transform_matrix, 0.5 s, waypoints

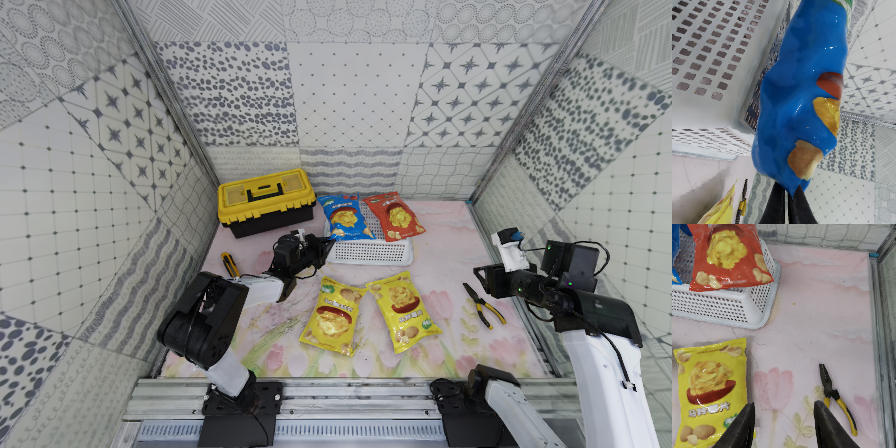R 246 -320 257, 69 12 -72, 16 -99 -1, 42. L 410 73 156, 69 -69 -21, 24 -5 97, 5. Camera -41 61 799, 63 0 -78, 0 -100 0
right matrix: 0.709 0.160 0.687 0.246 0.109 -0.987 0.117 -0.320 0.697 -0.008 -0.717 0.257; gripper: 0.042
left matrix: 0.684 0.242 0.688 0.410 0.717 -0.051 -0.695 0.073 -0.133 0.969 -0.209 0.156; gripper: 0.005

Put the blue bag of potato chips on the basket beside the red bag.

right matrix: 0.709 0.160 0.687 0.246 0.109 -0.987 0.118 -0.320 0.697 -0.009 -0.717 0.257
left matrix: 0.651 0.190 0.735 0.423 0.752 -0.030 -0.659 0.074 -0.103 0.981 -0.162 0.162; gripper: 0.003
